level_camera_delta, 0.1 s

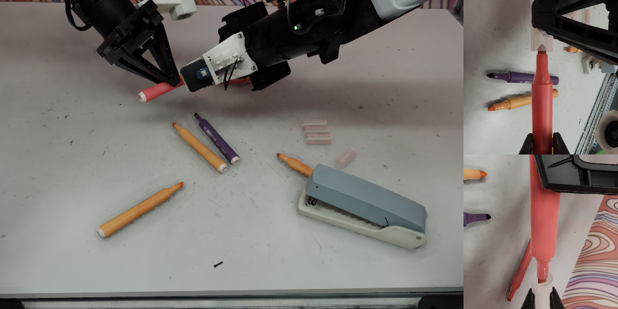R -1 316 501, -51 64 57, -43 -77 47, 14. L -77 313 448, 64 72 -25, 51 -65 -57, 14. Camera 411, 2 71 70, 100 -3 0

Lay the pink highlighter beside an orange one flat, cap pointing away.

R485500488498499502486 L500500503502500500486
